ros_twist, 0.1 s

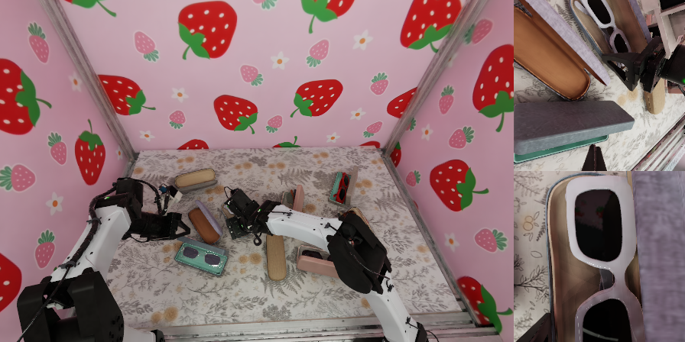R 380 92 26, 44 22 -87, 41 -91 -3, 78. L 301 254 141, 21 -62 -76, -23 -78 58, 0. Camera -43 74 805, 65 -4 -76, -4 -100 2

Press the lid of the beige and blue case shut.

right_twist: {linear: {x: 0.020, y: -0.041, z: 0.021}, angular: {x: -0.55, y: -0.27, z: 0.02}}
right_gripper: {position: 0.076}
left_twist: {linear: {x: 0.009, y: -0.002, z: 0.021}, angular: {x: 0.03, y: -0.09, z: 0.04}}
left_gripper: {position: 0.000}
